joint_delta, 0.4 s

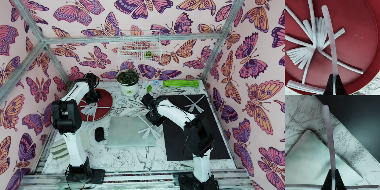R joints 40 115 92 -64 3 80, 311 -58 75, 7 1 -100, -65 -76 -5, 4. L joints 5 120 100 -60 -6 -23, 445 364 84, 18 11 -98, 48 -88 -1, 4. Camera -102 -29 881, 62 6 -78, 8 -100 -2

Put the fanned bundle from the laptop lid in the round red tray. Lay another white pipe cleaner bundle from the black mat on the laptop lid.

R574619662423520642496 L574605658451533615496
